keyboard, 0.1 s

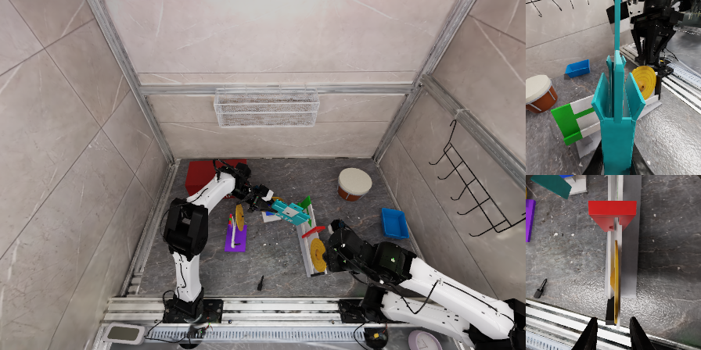R 222 735 252, -25 89 39, 97 20 15, 31. L 41 693 416, 89 30 -33, -40 19 -90, 17. Camera 901, 0 77 64, 100 0 0

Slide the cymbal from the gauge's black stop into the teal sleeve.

R> x1 L> x17
